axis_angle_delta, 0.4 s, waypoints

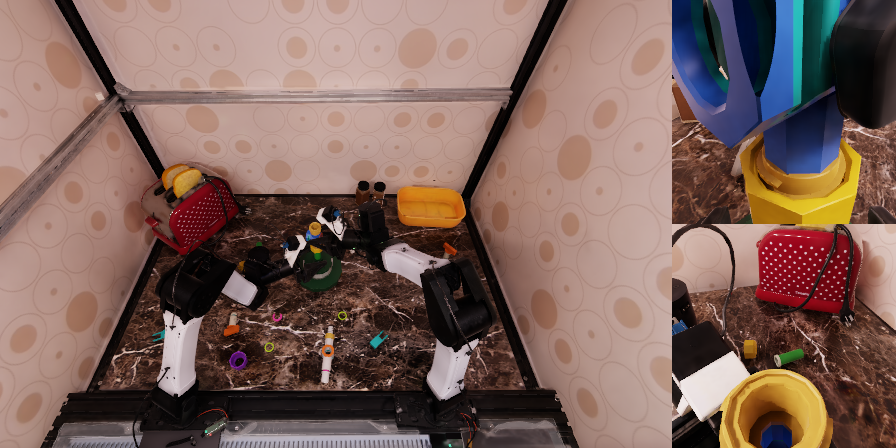R 401 -5 187, 29 92 -28, 95 -30 1, 31. L 399 -4 101, 46 -89 -4, -89 -46 0, 68. Camera -131 -52 878, 64 -1 -77, -1 -100 1

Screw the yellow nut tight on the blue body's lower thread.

right position: -1.8 -0.4 -0.6; rotation: 0.01 0.13 0.99 21.6; gripper: 2.1
left position: -0.8 0.0 -0.4; rotation: 0.02 0.06 -1.00 22.2; gripper: 6.8
